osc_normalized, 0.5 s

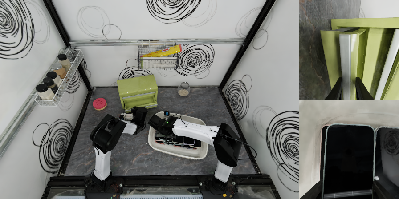R 274 -44 86, 42 -10 -90, -13 -99 5, 75. L 463 157 73, 90 22 -38, 37 9 93, 19. Camera -126 64 887, 64 -1 -77, -2 -100 0

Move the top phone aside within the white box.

[0.008, 0.046, -0.115, -0.011, 0.003, -0.006, -0.20, 0.000, 0.000, 0.000, 0.000, 0.000, 0.000, 1.00]
